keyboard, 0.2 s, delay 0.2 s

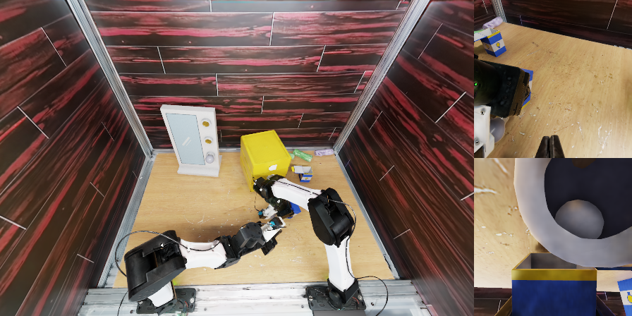R 242 828 406, 55 83 9, -19 1 98, 49. L 165 744 278, 83 36 42, 45 1 -89, 0. Camera 882, 1 75 66, 100 -1 0

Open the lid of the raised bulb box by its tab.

R> f4 x2
